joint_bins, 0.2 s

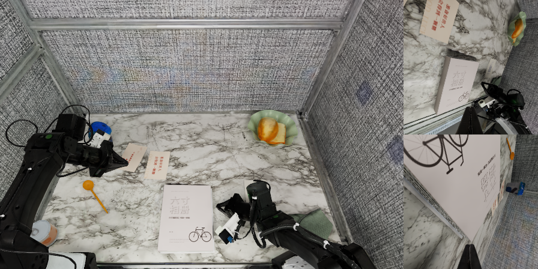R joints 24 63 14 9 -33 -113, 215 -116 75, 39 74 -55, 26 48 83, 0. L joints 1 80 78 -69 40 -29, 287 198 248, 26 -65 -72, 28 -66 70, 0. Camera -124 -53 888, 64 0 -77, 0 -100 0

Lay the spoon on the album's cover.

128 128 128 128 128 128 0 128 128 128 128 128 128 0
